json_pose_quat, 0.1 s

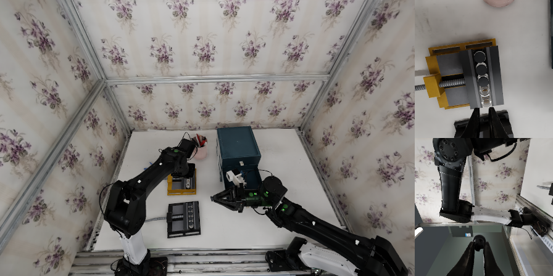R 155 -2 286, 4 100 0, -3 0 -100, 10. L 358 128 110, 25 -6 -97, -16 -99 2, 9. Camera -114 34 904, 66 -2 -75, -5 -100 -2
{"right": {"position": [0.155, -0.002, 0.286], "rotation": [0.706, -0.708, 0.026, -0.004], "gripper": 0.010}, "left": {"position": [0.358, 0.128, 0.110], "rotation": [0.023, 0.988, -0.077, 0.130], "gripper": 0.009}}

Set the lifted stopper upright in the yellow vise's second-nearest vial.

{"right": {"position": [0.155, -0.002, 0.285], "rotation": [0.705, -0.709, 0.026, -0.001], "gripper": 0.000}, "left": {"position": [0.300, 0.113, 0.178], "rotation": [0.143, 0.940, -0.158, 0.268], "gripper": 0.024}}
